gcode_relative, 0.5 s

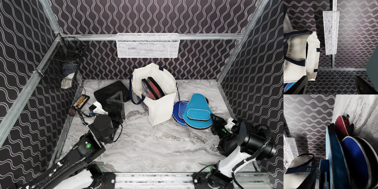R 334 -375 80, 96 20 -20, -17 -15 -97, 49. L 263 160 366, 98 -21 -1, 1 -1 100, 83. Camera -137 62 892, 63 0 -77, 0 -100 0

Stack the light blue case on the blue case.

T1 G91 G1 X16.1 Y46.5 Z67.4 A-18.7 B4.0 C7.5 S49.0
T2 G91 G1 X0.0 Y0.0 Z0.0 A0.0 B0.0 C0.0 S81.8
